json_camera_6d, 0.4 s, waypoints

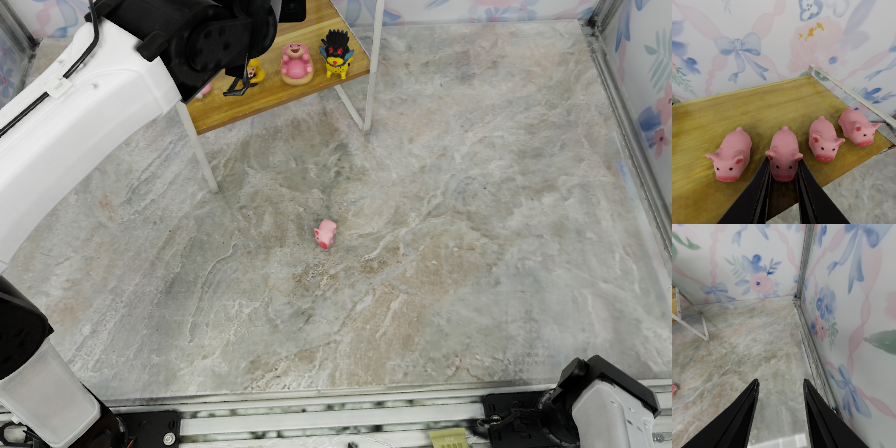R 384 -72 480, 11 -48 87, 99 11 -6, 45. L -85 -287 535, -4 -66 75, 100 -3 2, 28. Camera 701, 0 -45 -89
{"right": {"position": [0.384, -0.072, 0.480], "rotation": [0.066, -0.870, -0.489, 0.992, 0.111, -0.062], "gripper": 0.045}, "left": {"position": [-0.085, -0.287, 0.535], "rotation": [-0.012, -0.754, -0.657, 0.999, -0.034, 0.020], "gripper": 0.028}}

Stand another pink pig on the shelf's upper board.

{"right": {"position": [0.384, -0.071, 0.479], "rotation": [0.069, -0.870, -0.488, 0.991, 0.114, -0.063], "gripper": 0.045}, "left": {"position": [-0.084, -0.287, 0.536], "rotation": [-0.011, -0.754, -0.656, 0.999, -0.033, 0.021], "gripper": 0.026}}
